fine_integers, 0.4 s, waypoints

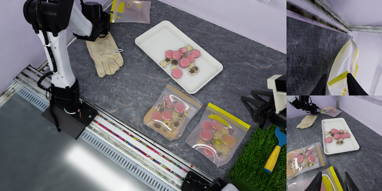R 280 -229 216, 42 80 -43, 88 -47 -2, 38. L 452 464 38, 84 27 -47, 45 14 88, 34. Camera -89 -78 712, 37 22 -90, 53 -85 1
27982,-22883,21579,-19530,-11514,-12088,3822,45208,46392,3779,13469,18350,11097,3416

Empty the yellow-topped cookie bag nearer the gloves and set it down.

27978,-22878,21584,-19527,-11515,-12088,3850,45163,46861,4118,13134,18518,11681,3554
